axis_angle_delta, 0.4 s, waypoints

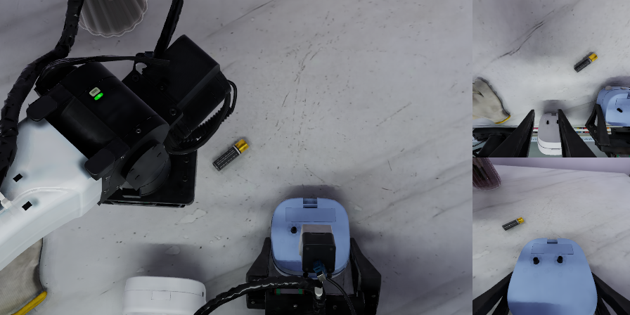R 185 -82 35, 83 -1 -56, 2 -100 5, 91. L 248 96 101, -2 1 -100, -1 -100 -1, 35. Camera 154 0 753, 19 1 -98, 4 -100 0

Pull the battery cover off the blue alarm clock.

right position: 0.6 0.0 -0.8; rotation: 0.27 -0.96 -0.12 12.7; gripper: 7.8
left position: -1.1 -11.7 -1.5; rotation: 0.12 -0.13 0.98 2.4; gripper: 3.5
